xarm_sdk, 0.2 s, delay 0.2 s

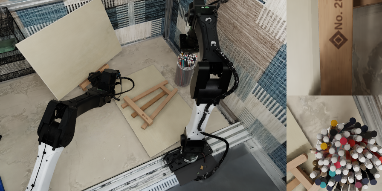R 339 -461 239, 28 -13 -95, -40 -91 0, 12. L 521 -50 59, 91 18 -37, -34 -16 -93, 54. Camera -209 -4 863, 54 -24 -81, -40 -92 0
right.set_servo_cartesian([339.4, -460.6, 239.1, 179.9, -18.1, -23.8])
right.set_gripper_position(110)
left.set_servo_cartesian([520.8, -50.4, 58.7, -111.6, -4.6, -76.9])
left.set_gripper_position(487)

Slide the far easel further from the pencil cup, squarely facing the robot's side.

right.set_servo_cartesian([339.5, -460.6, 239.1, 179.9, -18.0, -23.8])
right.set_gripper_position(106)
left.set_servo_cartesian([532.7, -50.2, 58.5, -110.7, -5.2, -77.8])
left.set_gripper_position(489)
